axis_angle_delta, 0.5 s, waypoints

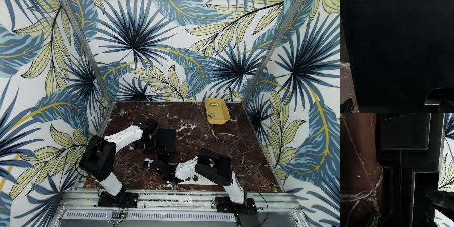R 256 103 31, 86 27 -44, 45 3 89, 48. L 270 183 62, 10 0 -100, 2 -100 0, 93. Camera -145 32 870, 66 2 -75, 4 -100 1

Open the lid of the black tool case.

right position: 0.5 -0.2 0.0; rotation: 0.81 -0.19 -0.55 1.0; gripper: 4.8
left position: -0.2 0.5 -0.6; rotation: 0.58 -0.07 -0.81 0.3
